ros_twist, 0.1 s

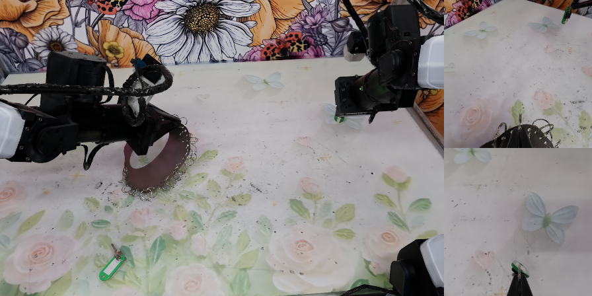R 365 -312 115, 65 0 -76, 0 -100 0, 2. L 316 32 132, 50 -73 -46, -82 -57 1, 2. Camera -137 -39 512, 71 -3 -71, -6 -100 -2

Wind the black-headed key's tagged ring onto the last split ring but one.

right_twist: {linear: {x: 0.000, y: 0.000, z: 0.000}, angular: {x: 0.00, y: 0.00, z: 0.00}}
right_gripper: {position: 0.000}
left_twist: {linear: {x: -0.004, y: -0.002, z: -0.004}, angular: {x: 0.00, y: 0.00, z: 0.00}}
left_gripper: {position: 0.000}
